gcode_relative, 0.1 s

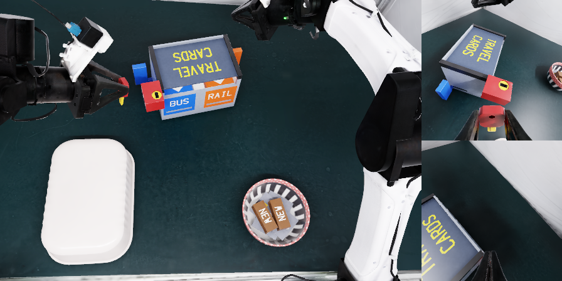R 548 -129 179, 43 69 -58, 85 -53 0, 0. L 373 106 175, 33 -82 -47, -86 -46 20, 28. Camera 1 2 714, 43 -10 -90, -5 -99 9

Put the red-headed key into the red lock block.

T2 G91 G1 X0.3 Y-4.0 Z2.1 A-0.9 B-1.3 C-1.0 S0.0
